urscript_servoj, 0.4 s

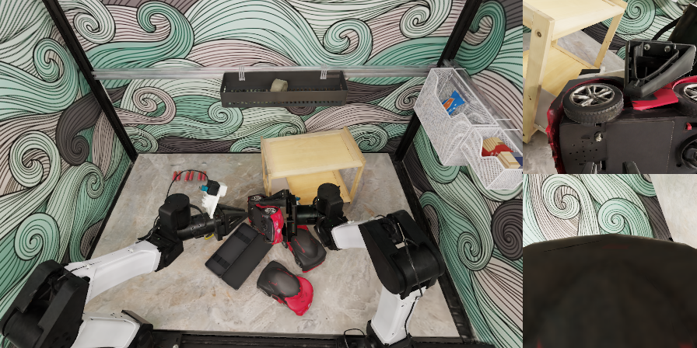R joints 21 103 43 57 -70 114, 298 -16 193, -3 100 -3, -46 -4 -89, 84. L joints -26 77 33 29 37 -15, 296 48 207, 43 -88 -20, -78 -47 41, 18. Camera -128 -43 859, 66 5 -75, 3 -100 -4
servoj([0.3735, 1.8044, 0.7457, 0.9976, -1.2221, 1.9852]) # right
rq_move(30) # right
servoj([-0.4526, 1.3395, 0.5732, 0.4985, 0.6488, -0.2664]) # left
rq_move(207) # left

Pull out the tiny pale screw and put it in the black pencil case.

servoj([0.3971, 1.8035, 0.7445, 0.9979, -1.2225, 1.9852]) # right
rq_move(66) # right
servoj([-0.4488, 1.3416, 0.5705, 0.5027, 0.6503, -0.2669]) # left
rq_move(211) # left
